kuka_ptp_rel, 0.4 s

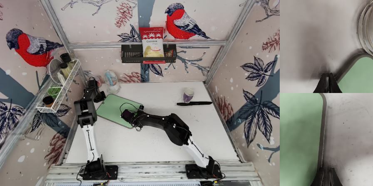R joints 59 137 106 -45 29 75, 341 80 15, 52 -8 -85, -33 -94 -11, 9. L joints 12 139 113 -40 9 -12, 554 395 15, 40 -6 -91, 33 -92 21, 3. Camera -119 58 895, 64 1 -77, -1 -100 -2

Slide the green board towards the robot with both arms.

R: PTP_REL {A1 -1.34, A2 -4.87, A3 -5.76, A4 -1.13, A5 -11.10, A6 -2.04}
L: PTP_REL {A1 -1.43, A2 3.48, A3 8.76, A4 -7.60, A5 -0.60, A6 -6.70}
L: GRIP(2.8)
